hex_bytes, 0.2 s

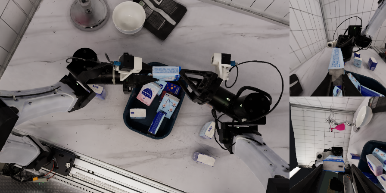R 102 558 179, -85 -3 52, 2 100 8, 66. L 31 557 185, 100 1 -1, -1 7 -100, 18. Camera 751, 0 98 22, 100 0 0

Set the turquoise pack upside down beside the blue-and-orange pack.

8018147287D881980442D7877D376178A65F82DDCA
